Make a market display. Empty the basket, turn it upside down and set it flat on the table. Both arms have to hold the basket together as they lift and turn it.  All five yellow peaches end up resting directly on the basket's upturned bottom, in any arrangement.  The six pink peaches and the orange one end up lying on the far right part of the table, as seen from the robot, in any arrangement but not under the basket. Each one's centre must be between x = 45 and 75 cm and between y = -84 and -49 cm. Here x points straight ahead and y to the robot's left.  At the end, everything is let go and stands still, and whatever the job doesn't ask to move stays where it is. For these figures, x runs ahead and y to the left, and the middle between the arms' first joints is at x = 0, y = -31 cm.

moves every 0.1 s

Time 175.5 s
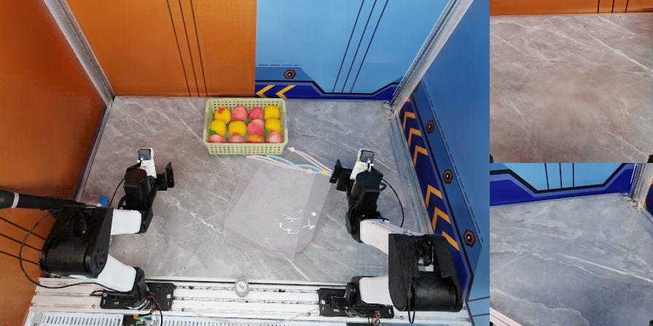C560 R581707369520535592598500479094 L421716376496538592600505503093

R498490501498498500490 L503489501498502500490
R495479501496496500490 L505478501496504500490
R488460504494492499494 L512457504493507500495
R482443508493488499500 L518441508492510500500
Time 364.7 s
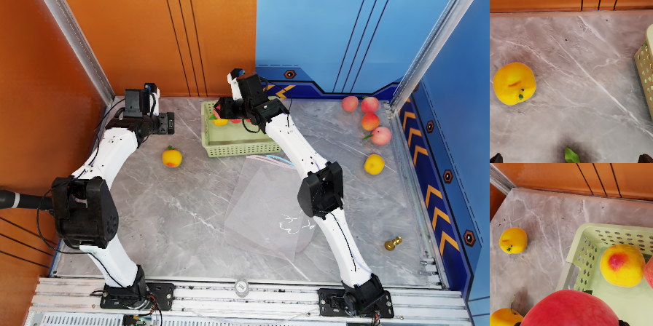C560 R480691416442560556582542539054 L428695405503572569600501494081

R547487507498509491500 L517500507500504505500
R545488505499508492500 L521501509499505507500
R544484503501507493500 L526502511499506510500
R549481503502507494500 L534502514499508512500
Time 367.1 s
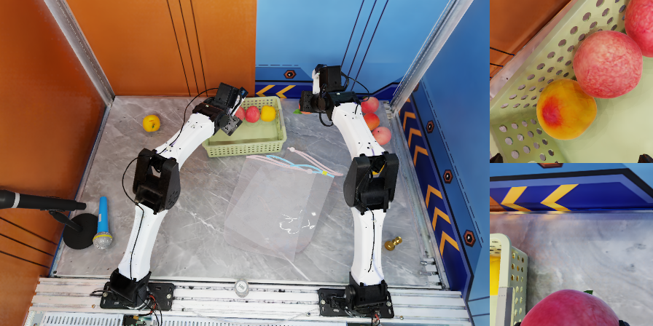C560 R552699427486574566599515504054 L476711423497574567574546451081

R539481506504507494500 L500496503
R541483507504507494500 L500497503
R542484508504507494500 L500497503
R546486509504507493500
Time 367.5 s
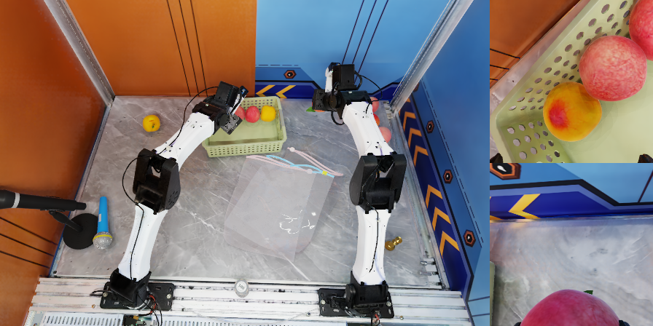C560 R564698429493573568599510499054 L476709424497573568573548452081

R540488508503507494500 L501502501
R541496508502507494500 L501505500
R541504509501507493500 L500505499
R545512510500507493500 L500504499
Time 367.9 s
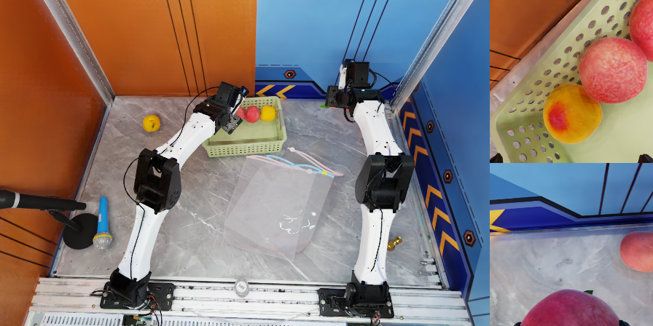C560 R576697431500572569600506494054 L477710424496573569573549452081

R538510508500506494500
R535516507498506495500
R531520507496504496500
R527522507495503497500
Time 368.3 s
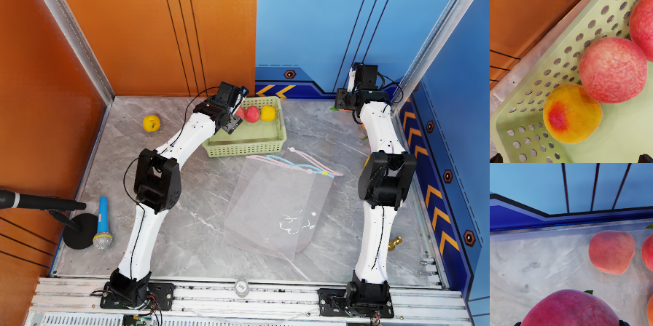C560 R585703433506573568599502490054 L477710424496573568573549452081

R524533503492503498500
R520540498490502499500
R514532496492502499500
R509530496492501499500
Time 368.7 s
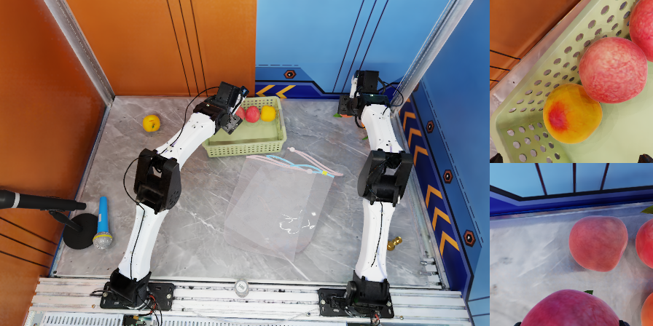C560 R590714434507578563599501488054 L477710424496573568573549452081

R506525496494501499500
R505521497494501500500
R505521497495502500500
R505520497495502500500
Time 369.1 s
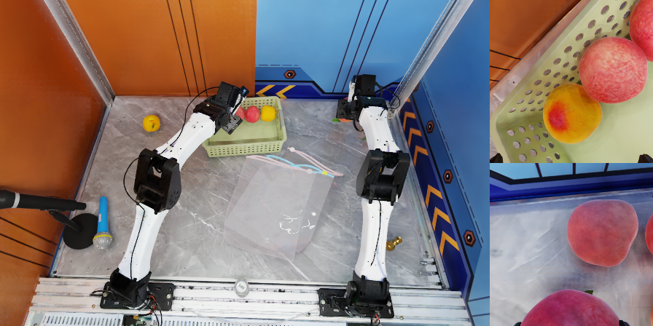C560 R591720433507580560599500488054 L477710424496573568573549452081

R505516497496502500500
R505514497496502500500
R505513497496502500500
R505513498496502500500
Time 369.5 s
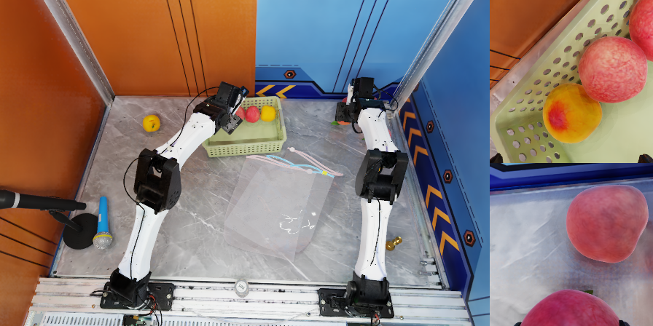C560 R590724433507581558599500488054 L477710424496573568573549452081

R506512498497502500500
R506511497497502500500
R505509497497502500500
R505510497497502500500
